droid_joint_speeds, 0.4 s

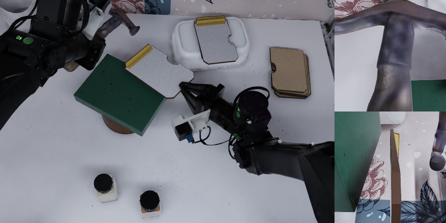R joints 22 103 39 59 -27 -91, 397 -62 161, 64 76 -9, 9 3 99, 5. L joints -18 100 94 -39 -2 16, 461 153 246, 68 -19 -71, -47 -85 -22, 31. Camera -12 4 833, 45 -3 -89, 1 -100 4

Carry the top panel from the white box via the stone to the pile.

[0.19, 0.30, -0.14, 0.45, -0.05, 0.01, 1.00, -0.05, -0.05, -0.52, 0.46, -0.04, -0.04, 0.99]
